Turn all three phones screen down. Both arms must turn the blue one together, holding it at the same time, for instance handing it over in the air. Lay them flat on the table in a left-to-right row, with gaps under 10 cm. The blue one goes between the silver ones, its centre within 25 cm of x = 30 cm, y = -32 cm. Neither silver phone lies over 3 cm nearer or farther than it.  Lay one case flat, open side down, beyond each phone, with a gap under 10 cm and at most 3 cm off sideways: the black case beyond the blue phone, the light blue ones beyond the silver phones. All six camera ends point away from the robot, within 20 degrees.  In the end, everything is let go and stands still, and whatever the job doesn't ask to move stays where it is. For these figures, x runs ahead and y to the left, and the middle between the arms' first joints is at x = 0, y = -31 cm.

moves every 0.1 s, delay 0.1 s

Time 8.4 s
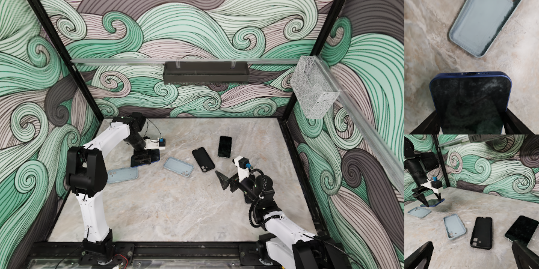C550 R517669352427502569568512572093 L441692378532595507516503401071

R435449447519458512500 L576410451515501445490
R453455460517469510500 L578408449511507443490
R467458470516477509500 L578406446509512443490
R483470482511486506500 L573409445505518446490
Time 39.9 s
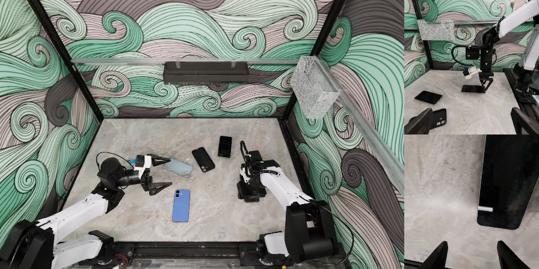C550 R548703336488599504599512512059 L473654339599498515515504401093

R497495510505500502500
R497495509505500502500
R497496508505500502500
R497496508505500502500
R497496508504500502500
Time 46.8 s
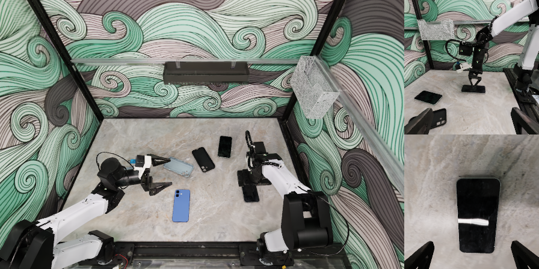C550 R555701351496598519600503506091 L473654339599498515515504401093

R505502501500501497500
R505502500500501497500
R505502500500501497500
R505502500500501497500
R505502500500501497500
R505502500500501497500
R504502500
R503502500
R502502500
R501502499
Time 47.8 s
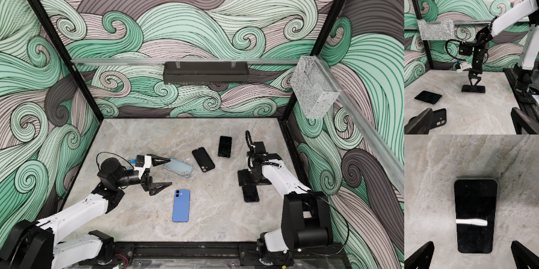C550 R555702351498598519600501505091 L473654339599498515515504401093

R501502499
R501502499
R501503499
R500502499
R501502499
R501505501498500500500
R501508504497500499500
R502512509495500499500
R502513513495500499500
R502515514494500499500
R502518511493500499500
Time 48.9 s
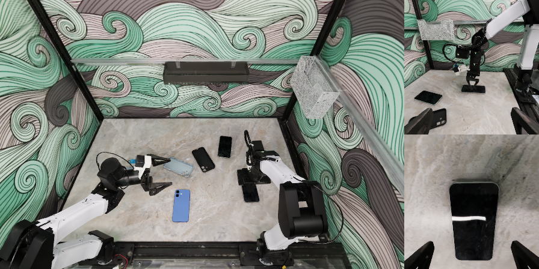C550 R556706354499599513600501504091 L473654339599498515515504401093

R501520506492499499500
R501520501492499499500
R501518499492499499500
R501516499493500499500
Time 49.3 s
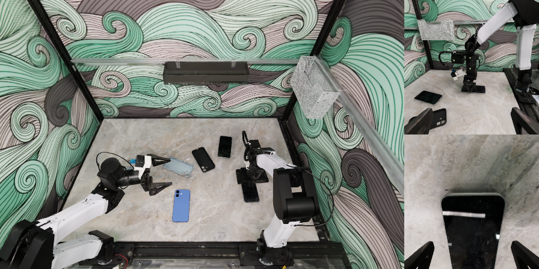C550 R556713356499600504600500504091 L473654339599498515515504401093

R501513499494500500500
R501511498495500500500
R501509497495500500500
R500508497496499500500
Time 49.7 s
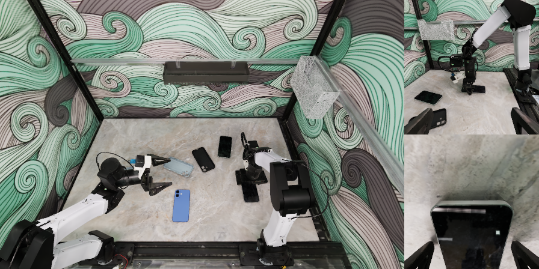C550 R556716356500600500600500504091 L473654339599498515515504401093

R500508497496499499500
R500510496495499499500
R500510496495500499500
R500510495496500500500
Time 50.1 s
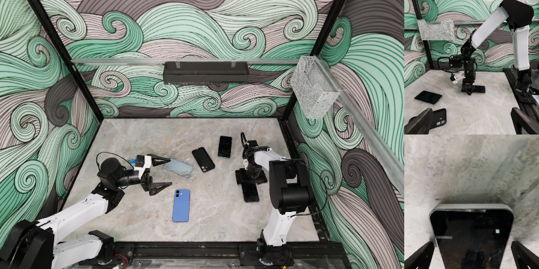C550 R556716356500600498600500505091 L473654339599498515515504401093

R500510495497500500500
R500510495497500500500
R500510495497500500500
R500510495497500500500
R500510495497500500500
R500510495497500500500
R500508495497500499500
R500505495497500499500
R500505495497500499466
R500505495497500500466
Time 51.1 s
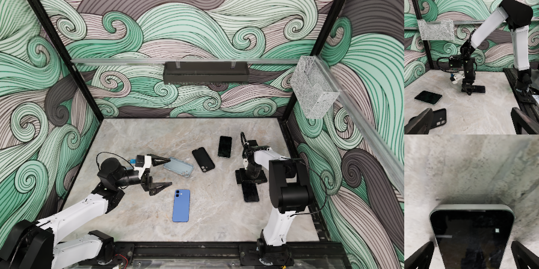C550 R556716357500600498600500505077 L473654339599498515515504401093

R500505495497500500481
R500505494497500500488
R500505495497500500488
R500505495497500499488
R501500495497500499490 L500502500
R501495495497500499490 L500505500
R499483494 L500511500
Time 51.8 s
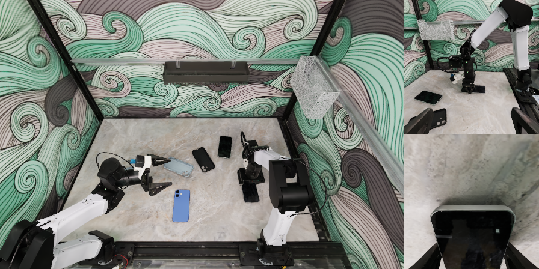C550 R556716357500600499600500505070 L473654339599498515515505401093

R498472496498500501490 L500516500499500500500
R491461492502498504490 L501519501
R485453489507497507490 L501519501498500500500
R474450485513494512490 L501514501
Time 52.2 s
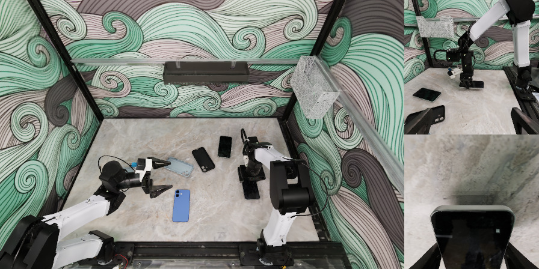C550 R556708358499600502600501505070 L473659338599498515515503401093

R464454483517492517490 L501510501
R451460478520487523490 L501504501
R444461479523484527490 L501502501
R437456484529480531490 L500502501
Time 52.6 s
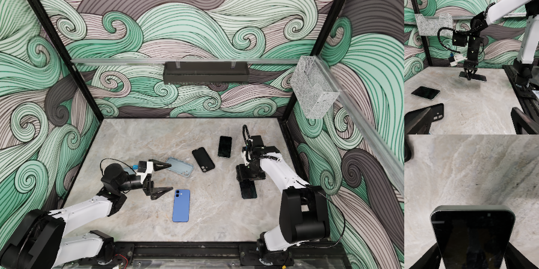C550 R546695352482596522598515515070 L473661338599498514514504401093

R432450489533476534490 L500503502
R427446491536471537490 L500503502
R423442491537468538490 L500503502
R422439491539464538490 L500504502
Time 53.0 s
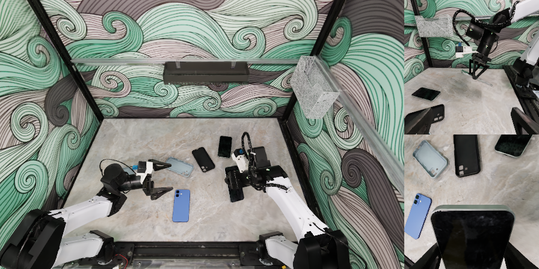C550 R528684347449576541584533543070 L473661338599497514514505401093

R421435490540462538490 L500504502
R425433489541460537490 L500504502
R428430487542460535490 L500504502
R434431485541461533490 L500504502
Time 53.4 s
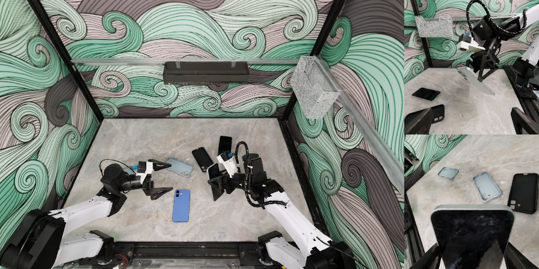C550 R507673344417543536553536577070 L473661338599497514514505401093

R440434483539462530490 L500503502
R451440482536466526490 L500502502
R459444481533470524490 L500501502
R470449482528476520490 L500501502
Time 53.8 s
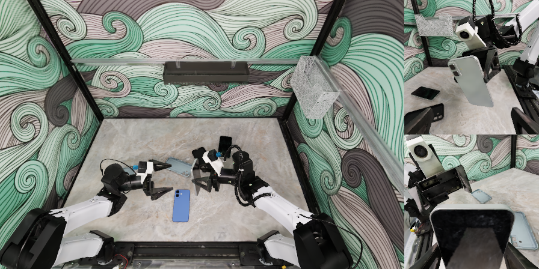C550 R491664343403517516519522596070 L473662338599498514514504401093

R478453484524481516490
R488458487520487513490
R493466489515491510490
R496475491511494507490
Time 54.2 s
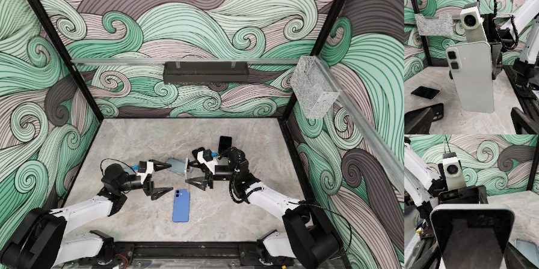C550 R486657341400506505506509599070 L473662338599498514514503401093

R497480492508495505490
R497482493507496505490
R497482494507496505490
R497482494507496505490
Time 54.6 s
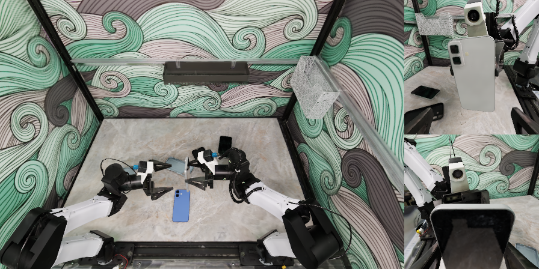C550 R486657340400505505505508600070 L473662338599498515515503401093

R497483494507496504490
R497484494506496504490
R497484494506496504490
R497484494506497504490
R497484494506497504490
R497484494506497504490
R497484495506497504490
R497484495506497504490
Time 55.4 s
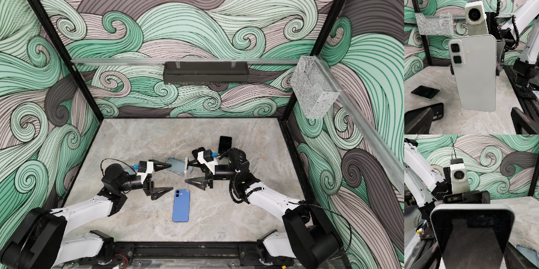C550 R486656340400504504504507600070 L473662338599498515515503401093

R498485496506497504490
R498485496505497504490
R498486496505497504490
R498487496505498503490
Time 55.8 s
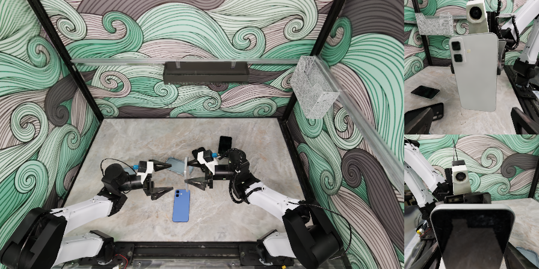C550 R485655340400503503504506600070 L473662338599498515515503401093

R498488497505498503490
R498488497504498503490
R499488497504498503490
R499488497504498503490
R499488497504498503490
R499488497504498503490
R499494499502499501490 L504501500499501501500
R500501501500500500490 L507502501498502501500
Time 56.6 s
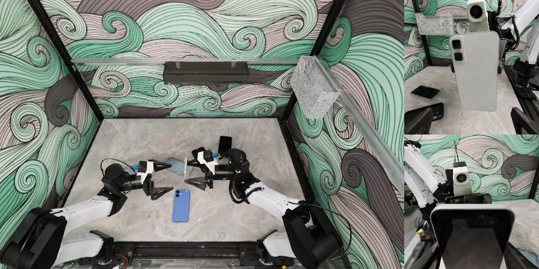C550 R485655339400503503503506600070 L473662338599498515515503401093

R500503501 L515505501495505501500
R500503500 L520508501494507502500
R500503500 L523507500494508502500
R500503500 L523504499495507501500
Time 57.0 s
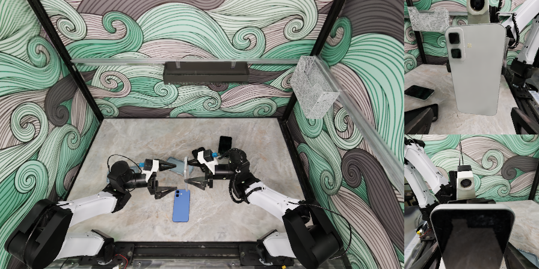C550 R485654339400502503503506600070 L479664339600500508508498400093

R500503500 L521502498496507501500
R500503500 L519502498497506501500
R500503500 L516500499499505500500
R500503500 L513501498499504500500
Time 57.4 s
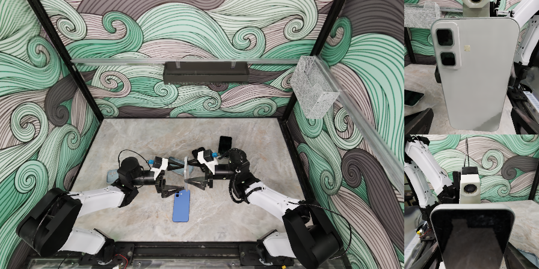C550 R485654339400502503503506600070 L485664339600501501501496400093

R500503500 L509502498499503500500
R500502500 L506499498
R501502500 L504498499
L502497499
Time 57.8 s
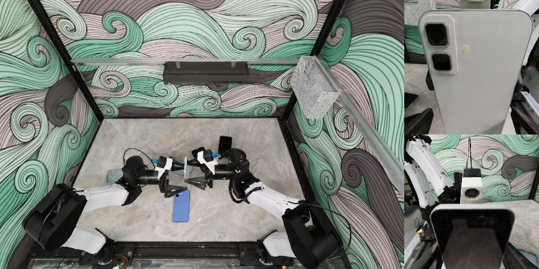C550 R485655340400503503503506600070 L487665339600502499499494400093

L501498499501501500465
L501498499501501500465
L501498499501501500482
R500502499 L501499499501500500489
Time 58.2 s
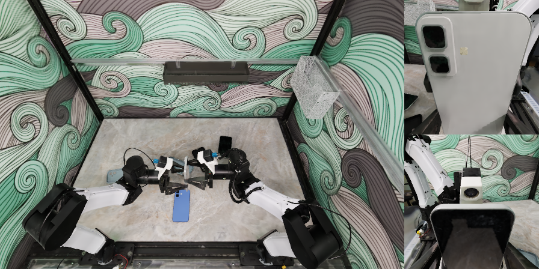C550 R485655340400503503503506600070 L487665338600502499499494400071

R500502499 L501499499501501500489
R500502499 L501499500501500500489
R500502500
hold
hold
R500502500
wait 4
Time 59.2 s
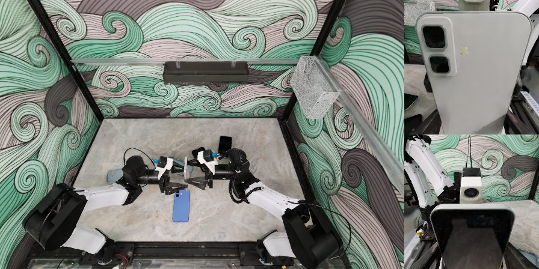C550 R485655340400502503503505600070 L488665338600502499499494400071

L501498499
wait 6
R500501500499500499523
R500501500499500499523
R500501500499500499517 L500498500
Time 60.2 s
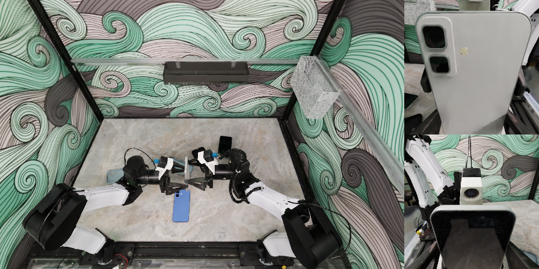C550 R485655340400502503503506600091 L488666338600503499499493400071

L497496501
L497496501
L497496501
R505500500500502500500 L497496501
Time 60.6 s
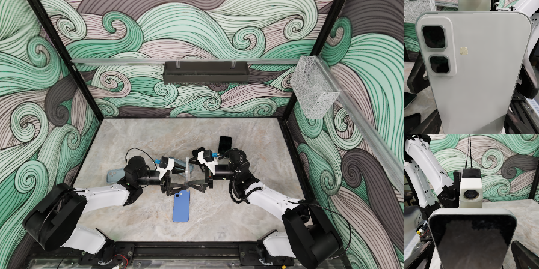C550 R485655340400503503503507600091 L488666338600503499500493400071

R511498500501504501500 L497496501
R522498501502508501500 L498496500
R532498502503511502500 L498496499
R539501511499517500500 L496496499
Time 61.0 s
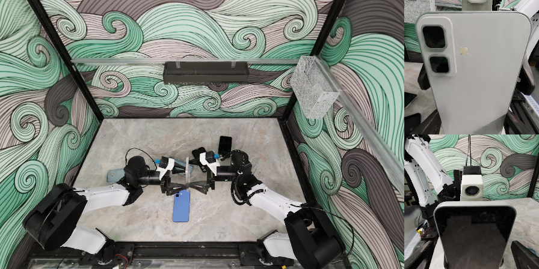C550 R490655339400503508508506600091 L488666338600503499500493400071

R540506518494520499500 L493496499
R535515530485524496500 L490497499499501499490
R530524539477526494500 L488498498497501500490
R528534549469530491500 L492503495489500503490
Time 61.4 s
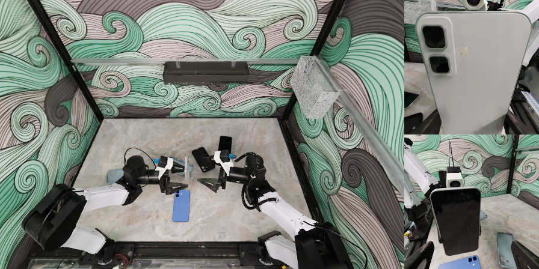C550 R501658345404506528528512595091 L487665339600502500500494400071

R530536557465533489500 L496508492481498506490
R533539565463537486500 L501516490470496510490
R536544569461540484500 L505522491463493514490
R540552569461542481500 L510528491456490519490
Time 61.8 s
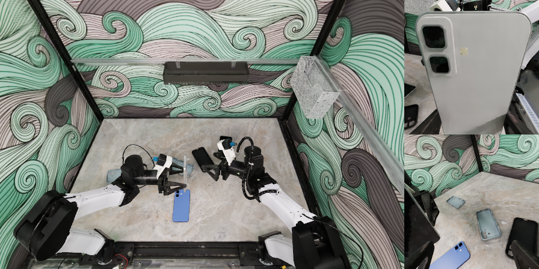C550 R509668363419531550559536573091 L487666337600510502504475403071

R543555568462543478500 L511530492453487523490
R545556565465543475500 L511534492451483529490
R546554562467542473500 L509540491449481533490
R545551554471538473500 L508545489451478538490
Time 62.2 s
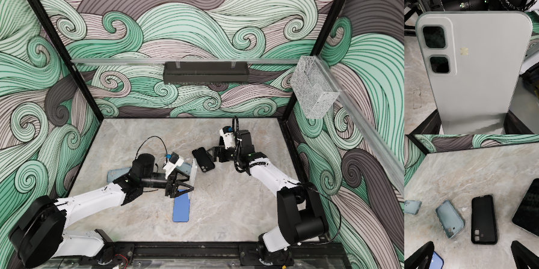C550 R518683386452567557588537529091 L493671334594534504524441423071

R544548547474535473500 L506552489452476542490
R539542536478529474500 L503559487456474547490
R535537529481525476500 L499560486461473550490
R528527518486519481500 L496557485469473551490
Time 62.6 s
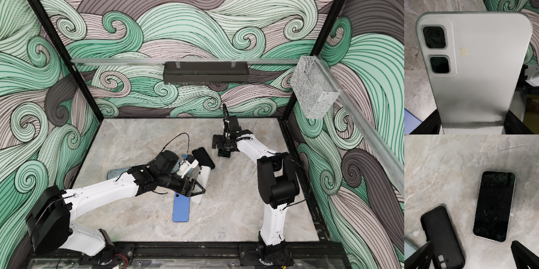C550 R527697402486587548598518496091 L500682331573569500562434457071

R524520510489515485500 L493554485475474552490
R518510501493510490500 L489551485482475550490
R512504498496507493500 L485549486486477549490
R508502497498504496500 L480544486491480545490
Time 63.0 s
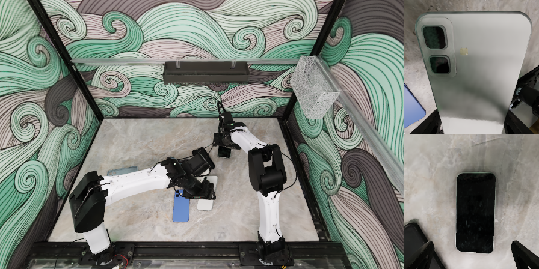C550 R532702405501591541599506486091 L507694328537593497591463481071

R505501499499503497500 L479540487495482542490
R504500501500503498500 L475536488497485537490
R504500502500503498500 L474533489499488532490
R504499502 L472530492499491525490
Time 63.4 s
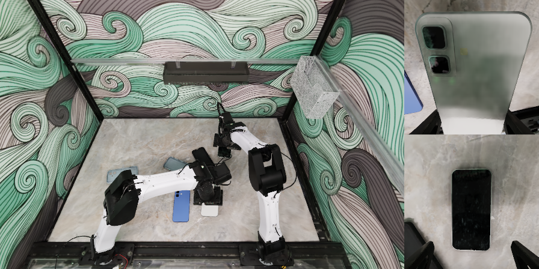C550 R532702404502592540599505485091 L509703326511599499599489492071

R503499502 L472527493498493520490
R503500502 L474525495498495515490
R503500502 L477526495498496512490
R503500502 L479528494498496511490
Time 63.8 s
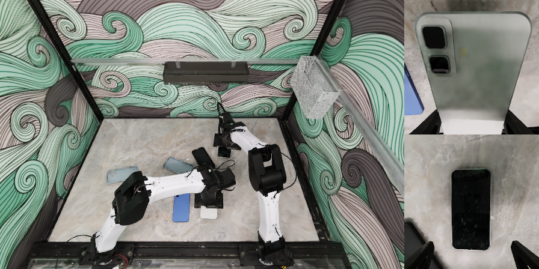C550 R532702404502592540599504485091 L508707326504600500600496495071

R503500502 L478533494497497511490
R503500502 L478533493497497512490
R503500502 L478532493497497511490
R502501502 L478528493497497511490
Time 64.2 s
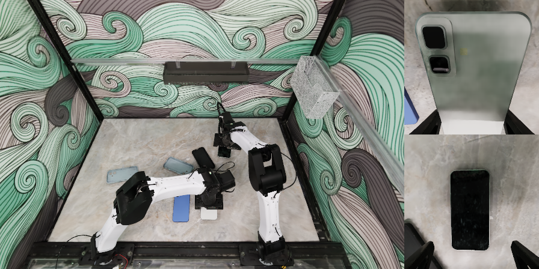C550 R533701404503591540599504483091 L508712326503600500600497496071

L477524492497498511490
L478521493497498511490
L477520492496498511490
L476519492496498512490
